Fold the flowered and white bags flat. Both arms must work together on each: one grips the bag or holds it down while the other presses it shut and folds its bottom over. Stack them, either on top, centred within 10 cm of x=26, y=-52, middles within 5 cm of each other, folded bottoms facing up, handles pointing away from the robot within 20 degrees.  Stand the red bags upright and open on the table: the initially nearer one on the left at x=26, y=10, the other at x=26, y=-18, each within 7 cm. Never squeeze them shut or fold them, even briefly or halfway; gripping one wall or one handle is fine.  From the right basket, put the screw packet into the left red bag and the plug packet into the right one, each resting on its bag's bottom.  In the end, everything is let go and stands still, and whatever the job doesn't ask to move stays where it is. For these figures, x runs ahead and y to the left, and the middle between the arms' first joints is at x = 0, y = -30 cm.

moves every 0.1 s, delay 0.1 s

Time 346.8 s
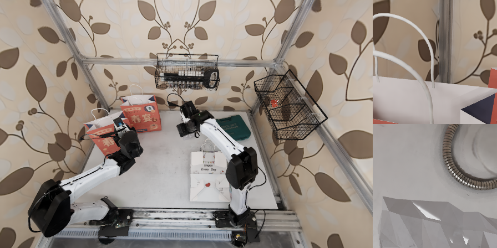C551 R501676384478587545590500543079 L416649370435501576576501565024

R468532499500495498500
R475528498500496498500
R475529498500496498500
R475528498500496498500
R469531498500495498500
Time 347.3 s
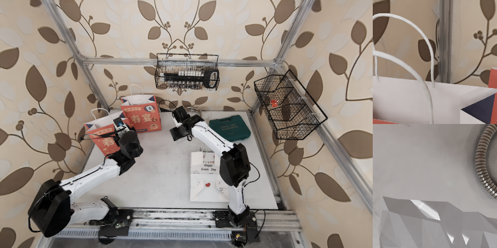C551 R491685384475587543587500549079 L416649370435501576576501565024

R476527497500496498500
R475526497501496498500
R473523499502495499500
R467528498502494499500
R474525498501495499500
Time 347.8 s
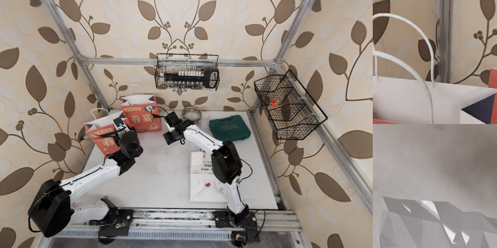C551 R480695384473587541584500555079 L416649370435501576576501565024

R473523498502495499500
R472520500503495500500
R465523500503493501500
R472520498503494500500
R474524497502493500500
